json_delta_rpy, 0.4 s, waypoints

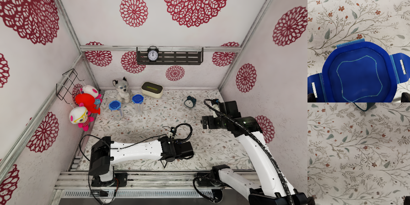R 248 -269 262, 57 5 -82, 8 -100 0, 92. L 136 -42 159, 49 -13 -86, -25 -97 0, 92. Camera -130 53 879, 64 0 -77, 0 -100 0

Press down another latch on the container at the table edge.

{"right": {"position": {"x": -0.1, "y": 0.0, "z": 0.2}, "grip": 1.00}, "left": {"position": {"x": -0.6, "y": 2.9, "z": -24.9}, "rotation": {"roll": 0.3, "pitch": 0.2, "yaw": 0.0}, "grip": 1.00}}
